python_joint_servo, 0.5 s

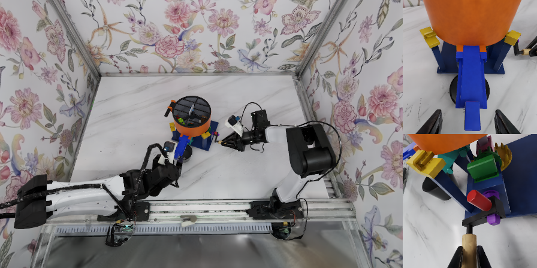R joints 10 99 42 -9 -58 -34, 280 -107 61, 6 88 -48, 86 -29 -42, 14. L joints -73 53 23 -13 -43 -33, 183 100 128, 81 -31 -50, -35 -94 2, 55. Camera -159 4 903, 50 -1 -87, -1 -100 0
right.servo_j([0.172, 1.725, 0.733, -0.159, -1.020, -0.593])
right.gripper.move(0.014)
left.servo_j([-1.277, 0.924, 0.406, -0.221, -0.751, -0.573])
left.gripper.move(0.055)

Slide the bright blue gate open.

right.servo_j([0.151, 1.784, 0.693, 0.131, -0.929, -0.573])
right.gripper.move(0.000)
